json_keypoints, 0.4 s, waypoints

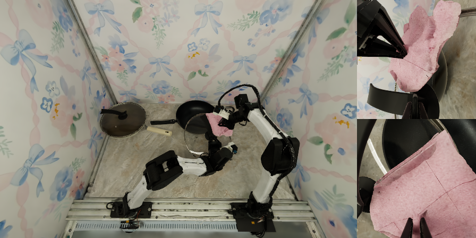R 428 -181 170, 26 48 -84, 91 -41 4, 9. L 338 -132 150, 98 -10 -19, -20 -14 -97, 6. Camera -118 78 882, 63 -1 -77, 1 -100 1
{"right": {"points": [397.6, -239.5, 270.0, 415.5, -175.5, 169.1, 441.5, -187.2, 170.3]}, "left": {"points": [220.4, -120.2, 172.2, 335.0, -134.1, 137.0, 340.3, -130.5, 162.5]}}

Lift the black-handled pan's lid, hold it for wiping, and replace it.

{"right": {"points": [397.5, -241.8, 264.4, 419.6, -181.2, 162.7, 437.7, -189.7, 163.6]}, "left": {"points": [220.2, -120.5, 172.6, 335.5, -133.8, 140.4, 339.5, -131.0, 159.8]}}
